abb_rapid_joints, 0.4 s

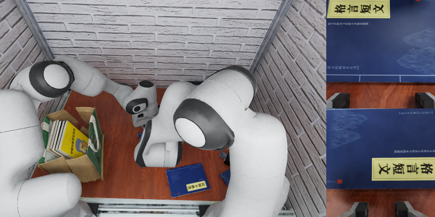R joints 44 23 6 -153 48 188 24, 314 -55 28, 14 7 -99, 38 -92 -1, 29. L joints 15 50 -44 -117 42 141 147, 470 9 21, -16 -7 -99, -38 92 0, 75. Camera -115 -40 891, 63 -1 -78, 1 -100 3
T_ROB_R: MoveAbsJ [43.7,23.4,5.5,-153.5,47.7,187.7,23.6], vmax, fine, tool0;
T_ROB_R: g_MoveTo 29.0;
T_ROB_L: MoveAbsJ [15.2,49.9,-43.6,-116.6,42.4,140.5,146.7], vmax, fine, tool0;
T_ROB_L: g_MoveTo 75.0;

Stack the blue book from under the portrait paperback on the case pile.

T_ROB_R: MoveAbsJ [43.5,24.9,5.6,-152.6,48.5,188.4,22.5], vmax, fine, tool0;
T_ROB_R: g_MoveTo 29.9;
T_ROB_L: g_MoveTo 77.7;
